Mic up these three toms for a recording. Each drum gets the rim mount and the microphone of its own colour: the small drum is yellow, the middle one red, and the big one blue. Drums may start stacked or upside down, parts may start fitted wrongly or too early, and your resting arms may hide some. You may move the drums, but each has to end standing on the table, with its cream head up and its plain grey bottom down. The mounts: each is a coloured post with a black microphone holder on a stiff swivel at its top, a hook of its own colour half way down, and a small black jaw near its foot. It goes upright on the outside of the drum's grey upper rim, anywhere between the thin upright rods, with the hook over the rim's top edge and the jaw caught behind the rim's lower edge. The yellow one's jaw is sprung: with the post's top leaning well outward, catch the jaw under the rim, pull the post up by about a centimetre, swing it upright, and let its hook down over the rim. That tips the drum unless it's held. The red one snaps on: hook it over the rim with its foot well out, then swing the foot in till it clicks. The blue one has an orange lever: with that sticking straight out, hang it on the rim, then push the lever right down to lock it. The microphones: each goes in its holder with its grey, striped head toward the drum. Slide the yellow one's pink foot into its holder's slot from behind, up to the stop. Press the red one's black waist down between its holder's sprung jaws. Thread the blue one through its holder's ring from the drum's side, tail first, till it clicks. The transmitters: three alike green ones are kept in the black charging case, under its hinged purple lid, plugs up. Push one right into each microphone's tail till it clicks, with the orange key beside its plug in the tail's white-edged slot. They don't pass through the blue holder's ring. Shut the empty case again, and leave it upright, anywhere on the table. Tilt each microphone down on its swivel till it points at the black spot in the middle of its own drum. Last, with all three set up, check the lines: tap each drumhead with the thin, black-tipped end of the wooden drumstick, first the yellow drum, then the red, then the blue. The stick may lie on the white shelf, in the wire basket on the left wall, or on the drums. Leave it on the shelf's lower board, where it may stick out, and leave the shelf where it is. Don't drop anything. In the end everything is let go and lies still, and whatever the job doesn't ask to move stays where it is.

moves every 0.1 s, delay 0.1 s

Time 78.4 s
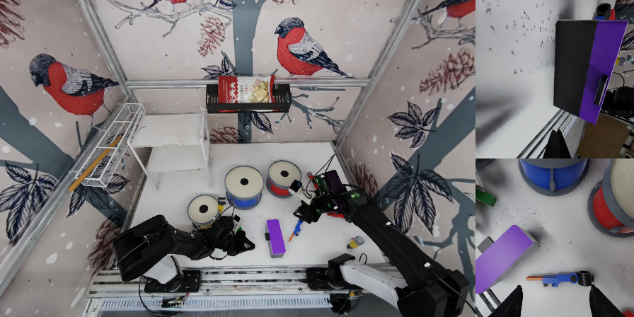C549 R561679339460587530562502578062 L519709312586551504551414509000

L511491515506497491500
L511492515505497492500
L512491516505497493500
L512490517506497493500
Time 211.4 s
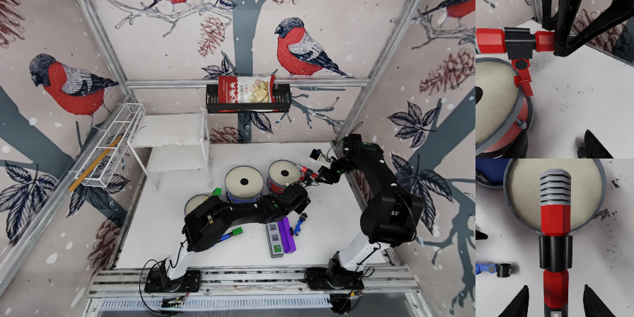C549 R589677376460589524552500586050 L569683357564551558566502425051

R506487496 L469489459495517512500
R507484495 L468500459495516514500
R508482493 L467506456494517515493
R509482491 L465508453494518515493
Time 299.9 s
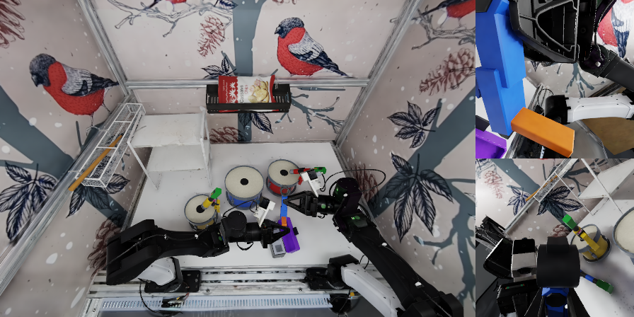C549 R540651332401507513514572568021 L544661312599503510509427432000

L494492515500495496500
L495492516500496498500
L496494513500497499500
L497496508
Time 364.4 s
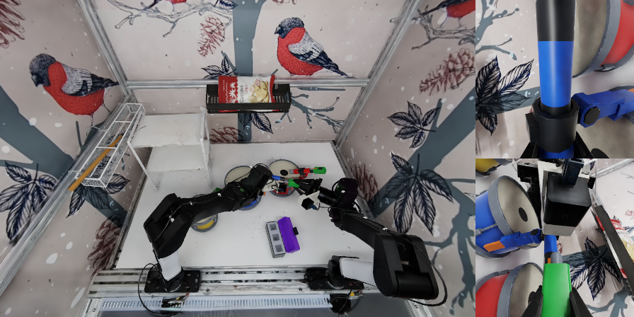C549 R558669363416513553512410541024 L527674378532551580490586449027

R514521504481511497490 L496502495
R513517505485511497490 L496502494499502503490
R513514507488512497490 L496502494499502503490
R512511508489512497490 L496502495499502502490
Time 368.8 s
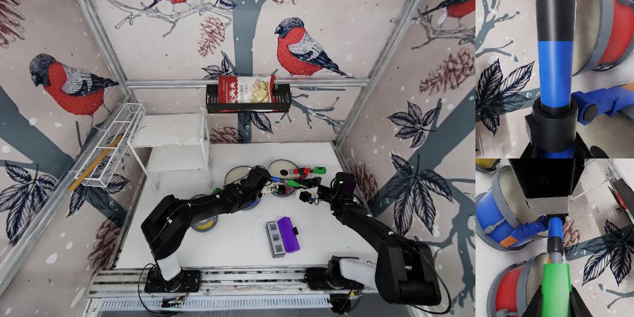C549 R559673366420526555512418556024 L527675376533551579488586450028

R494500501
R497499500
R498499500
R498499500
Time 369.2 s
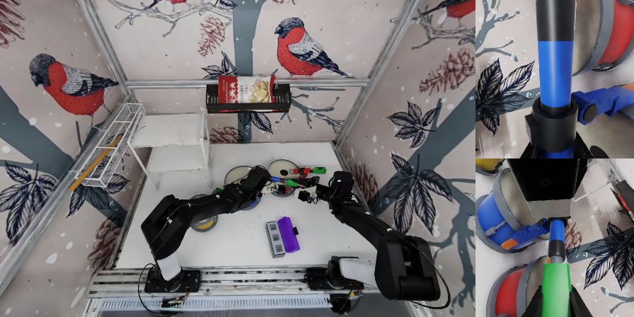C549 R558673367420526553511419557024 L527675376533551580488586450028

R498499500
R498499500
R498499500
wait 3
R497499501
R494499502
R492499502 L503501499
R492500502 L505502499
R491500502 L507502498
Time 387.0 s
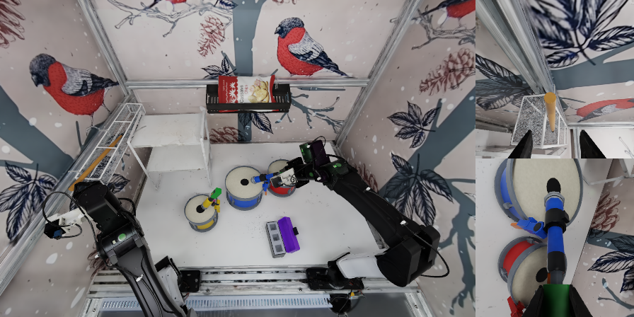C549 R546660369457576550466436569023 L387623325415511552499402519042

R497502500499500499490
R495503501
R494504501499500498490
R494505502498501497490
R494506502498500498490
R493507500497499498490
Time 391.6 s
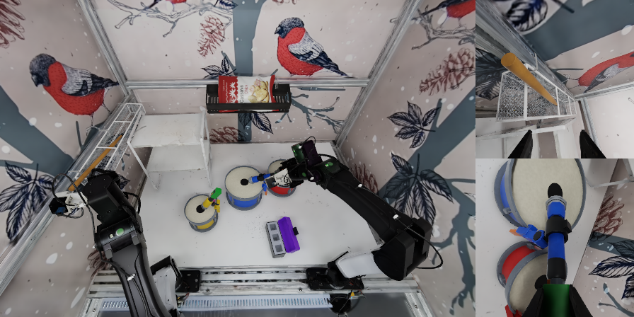C549 R542662370459577548464437569023 L396619337430513570521410537042

R502497499 L529484522486520518500
R502497499 L530484521487520519500
R502497499 L530484520487520520500
R502497499 L531485518488520520500
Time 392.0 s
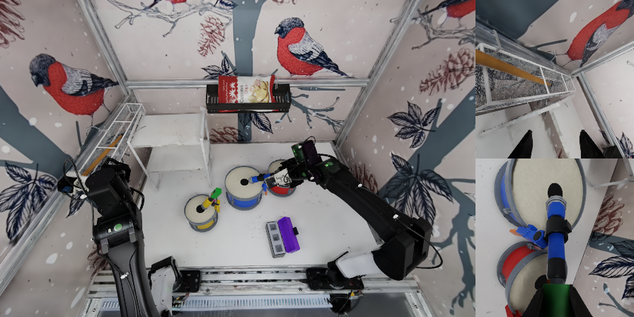C549 R542662370459577548464438569024 L404616345443514581542420543042

R502497499 L532485518489520520500
R502497499 L533486517490520521500
R502497499 L532487517491520521500
R502497500 L532488516491520521500
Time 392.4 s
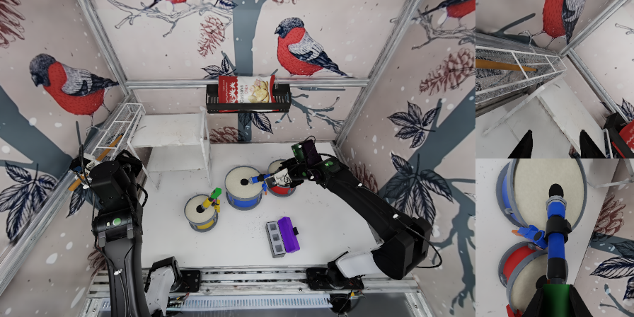C549 R542662369459578547464439570024 L414614351458515590563433541042

R502497500 L533488515492520521500
R502497501 L535488514493521521504
R502497502 L535489513494521522500
R501497502 L535491512494521522500
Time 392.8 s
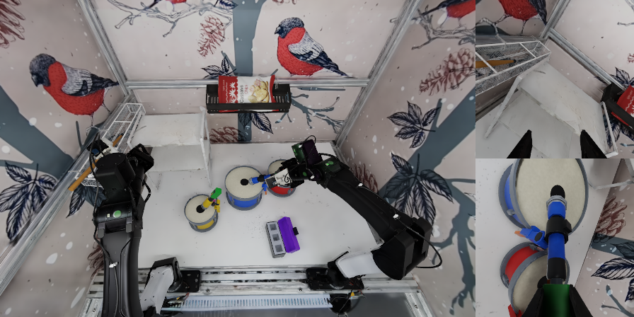C549 R542662369458578546464439571024 L423613357474518595580450532046

R501497502 L535492513495521522500
R501497501 L536493512495522521500
R501497502 L536493511496522521500
R501497502 L536494510497522521500
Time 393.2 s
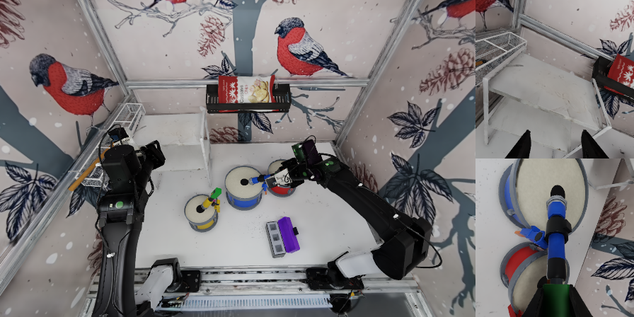C549 R542662369458578546464439571024 L431613362488523597592465519046

R501497502 L537497510497522521500
R501497502 L537498509497522520500
R501497501 L537497509498523520500
R500497501 L537499509499523520500
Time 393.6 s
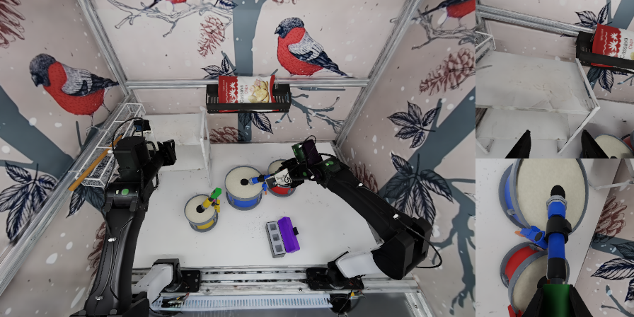C549 R542662369458578546464439570024 L443616368506531595599485498046

R501497501 L538503508499523519500
R501497501 L539505507499524519500
R501497502 L539505507499524518500
R501497501 L538507507500524518500
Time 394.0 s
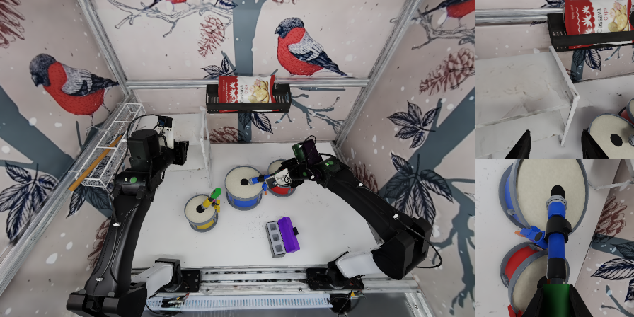C549 R542662369458578546464439570024 L454620373522538590597501476046

R501498501 L539509506500525517500
R500498501 L539512505499525516500
R500498501 L539512505499525516500
R501498501 L540514503500526515500
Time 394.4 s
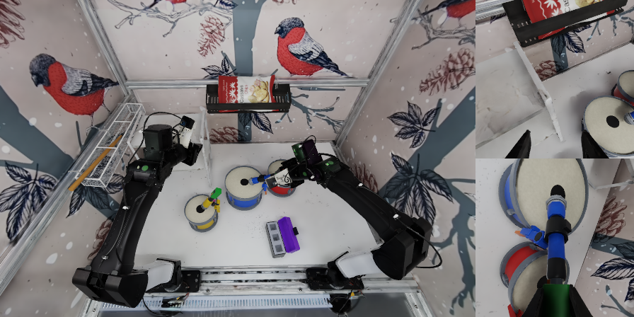C549 R542662369458578546464439570024 L466627376535547581588514454046

R501498501 L540516502500526514500
R500498501 L539519500499527513500
R500498501 L540520500499527512500
R500498501 L528511498500520509500
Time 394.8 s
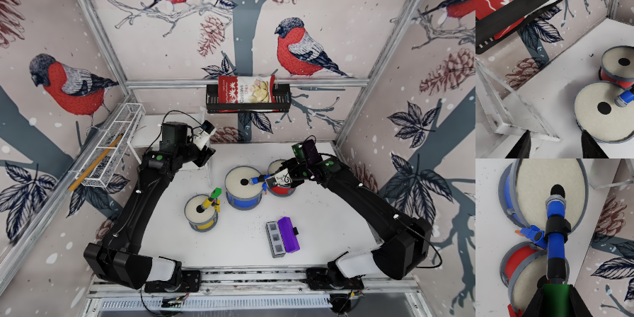C549 R542662369459578546464439570024 L477635379546557568571522434046

R500498501 L528513496500520508500
L530514496500522508500
L526510496501519505500
R500498501 L529516495499520505500
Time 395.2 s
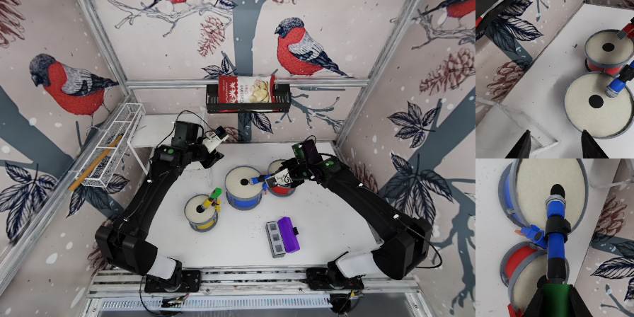C549 R542662369459578547464439570024 L485642380553563558556525421046

R500498501 L529520493498521506500
L527515493499519505500
L528519493498520504500
L529521491498522504500
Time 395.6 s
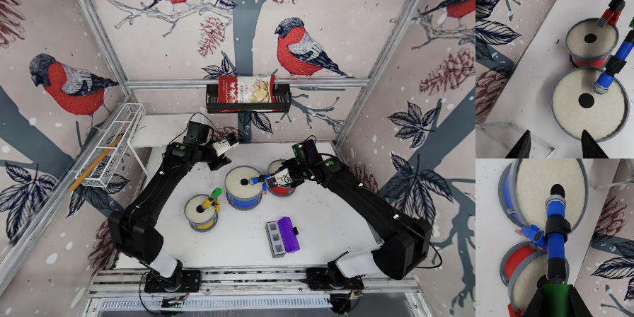C549 R542662369459578547464439570024 L492650380557568546541525412046

L526516492499519503500
L528520490498521503500
L529522487497522503500
L526518488497520502500
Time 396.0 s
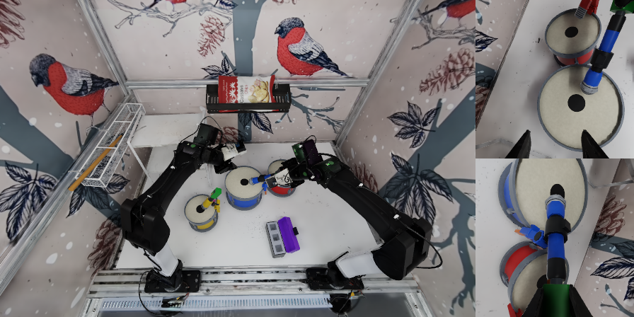C549 R542662369459578547464439570024 L499658379560572534524524406046

L526520487496519501500
L523518486496518500500
L522516486497517500500
L520513487497516499500
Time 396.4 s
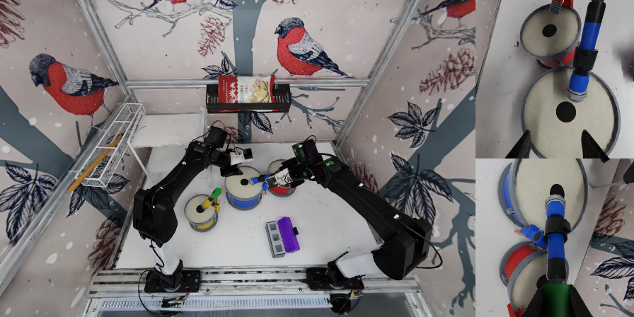C549 R542662369459578547464439570024 L506667377562576521508521403046

L515507488498512499500
L513504490498509498500
L512503491498507498500
L513504492498507497500
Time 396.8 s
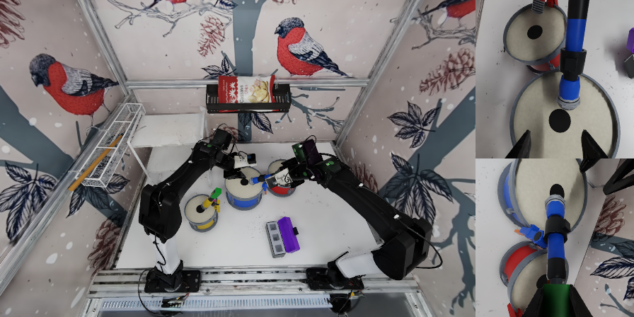C549 R542662369459578547464439570024 L509670376562576516500521402046

L512505493497507498500
L512505493497506497500
L512504494498506497500
L512503493498506497500
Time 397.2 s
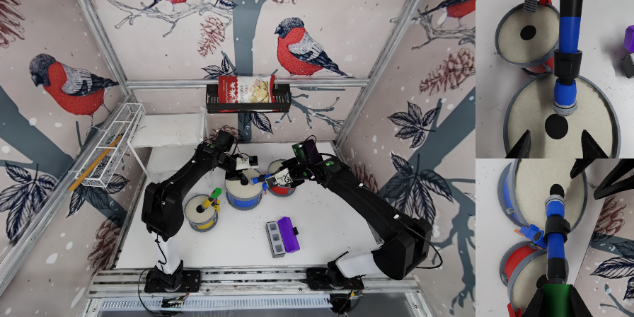C549 R542662369459578547464439570024 L510673375562577513497519402046

L511501494499505497500
L509501495499504497500
L508499495499504497500
L507499495498503497500
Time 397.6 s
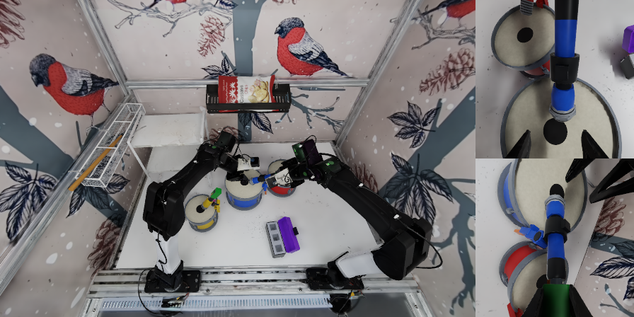C549 R542662369459578547464439570024 L512673375563577513496520402046

L506499494498503497500
L506499494498503497500
L505500495498503498500
L504500497
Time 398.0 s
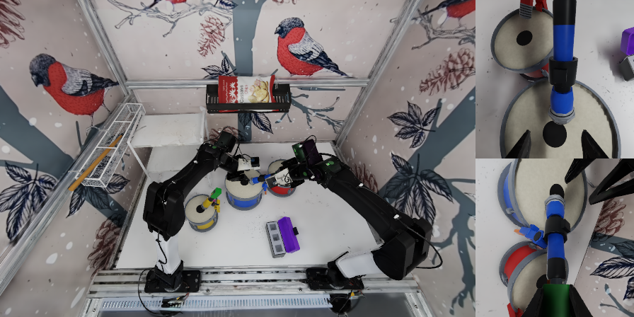C549 R542662369459578547464439570024 L513673374564576511494519402046

L502501498
hold
L500497499
L499497500
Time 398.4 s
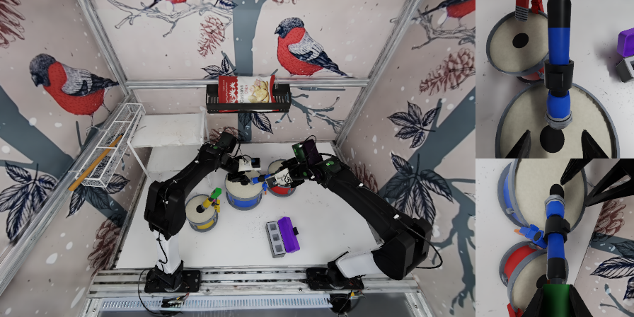C549 R542662369459578547464439570024 L513674374565576509493518402046

L499497500
L499498500
hold
hold
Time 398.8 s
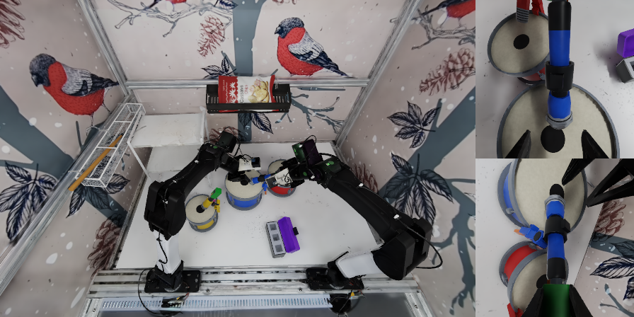C549 R542662369459578547464439570024 L513673374565576509493518402046

hold
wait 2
L506505500501498499500
L512511500502497499500
L517516499503496498500
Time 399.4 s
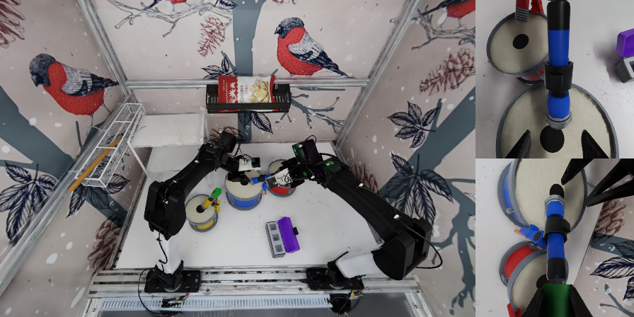C549 R542662369459578547464439570024 L515674374565575509493518402046

L516518500503495499500
L512514504504494499500
L506506508505493499500
L504505508505494499500
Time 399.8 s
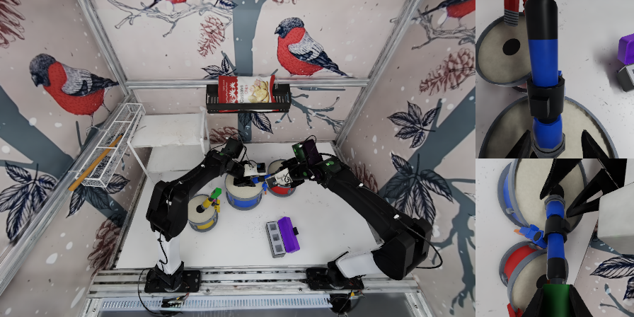C549 R542662369459578547464439570024 L520679372566574510494518402046

L503506507504494500500
L504506505504495500500
L503505504503495500500
L503506505503496500500
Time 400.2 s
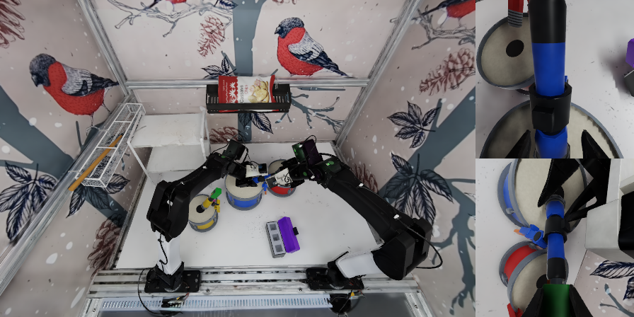C549 R542662369459578547464439570024 L522681373567573512496520402046

L503507505502496501500
L502508505502496501500
L501509504501496501500
L499509504501496502500
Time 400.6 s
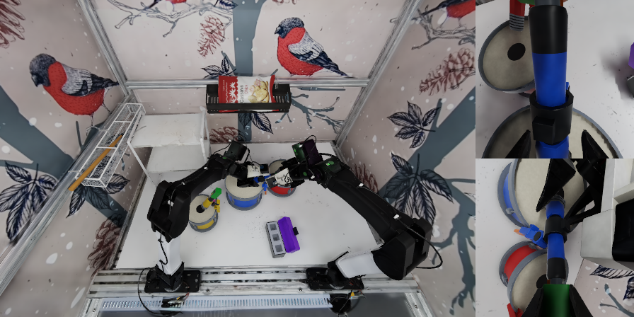C549 R542662369459578547464439570024 L523680373568572514497522402046

L498510504501496502500
L498510504500497502500
L498510503500497502460
L498509503500497502460
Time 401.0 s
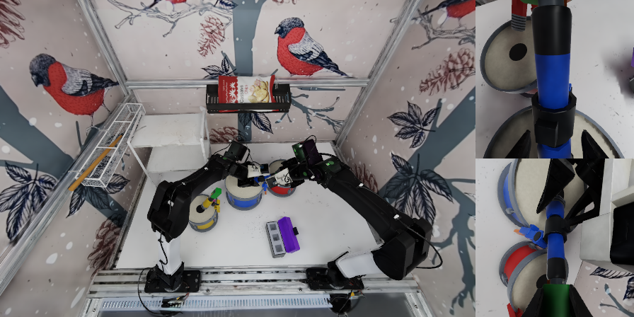C549 R542662369459578547464439570024 L523681374567572515498522403029

L498508502500498502472
L498508501499498502473
L497507500499498502473
L497507500499499502490
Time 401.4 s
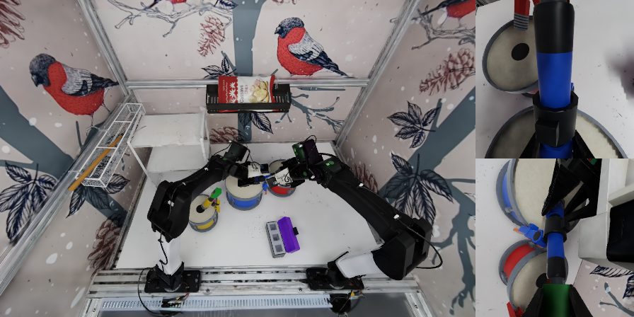C549 R543662369459578548464438570024 L523681374568572516499523403029

R498500499 L497506499
R498500498 L497506499499499503490
R498500498 L497506499499499503490
R498501498 L497506498
R498501498 L497506498
R498500498 L497505498
R499501498 L497505498
R499501499 L497505498
R498501499 L497505498
R499501498 L497505498
R499501499 L497505498
R499501499 L497505498
R499501499 L497505498
R499501499 L497505498
R499501499 L497506498
L497505498
L497505498
L497506498
L497506498
L497505498
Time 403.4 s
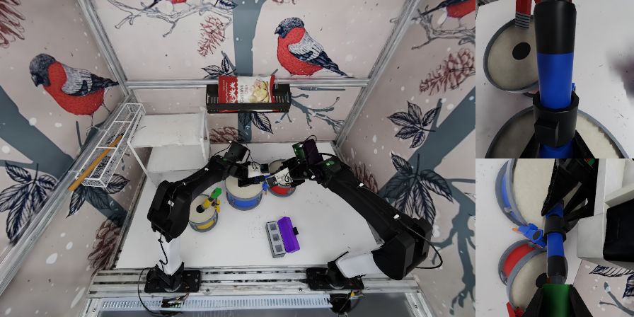C549 R542662369459578548464438570024 L523681375567572517500524403028

L497505498
R497503500 L497503497
R495506501 L497501497499500502490
R493509501 L498499497499500501490
R491512501 L500497496
R489514500499499500490 L501496496500501500490
R488517499498498500490 L503494496
R489516499498498500490 L505492494500503498490
R489516498497498500490 L507489494500503498490
